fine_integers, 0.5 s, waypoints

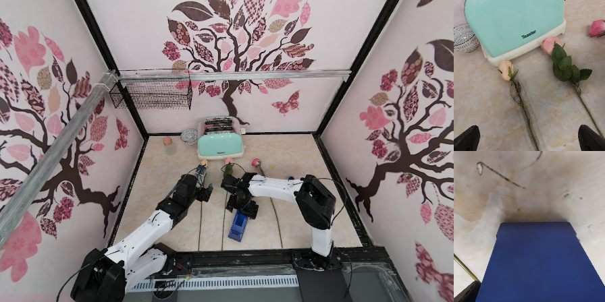R 191 -10 47, -11 4 -99, -39 -92 1, 88. L 298 171 158, 80 -26 -54, -40 -90 -17, 88. Camera -128 70 884, 64 -2 -77, -3 -100 0
19058,-974,4680,-30560,6237,1766,8823,29790,17102,15833,26181,-6858,14846,8760

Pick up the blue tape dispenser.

19288,-1560,4223,-30637,6224,1785,1728,29752,17144,15786,26208,-6869,14807,8824
